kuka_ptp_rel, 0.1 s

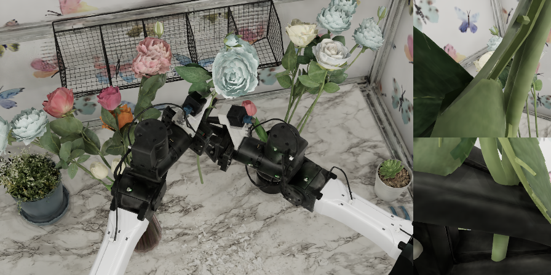R joints 41 87 86 7 -12 -1, 348 35 458, 61 79 10, 79 -61 3, 33. L joints -33 89 106 -15 17 11, 359 9 512, 65 -76 2, -74 -63 -23, 3. Camera -377 176 1460, 57 -12 -81, -21 -98 0

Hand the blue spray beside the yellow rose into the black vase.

R: PTP_REL {A1 -0.06, A2 0.02, A3 -0.08, A4 0.09, A5 -0.15, A6 -0.01}
R: GRIP(32.1)
L: GRIP(0.0)
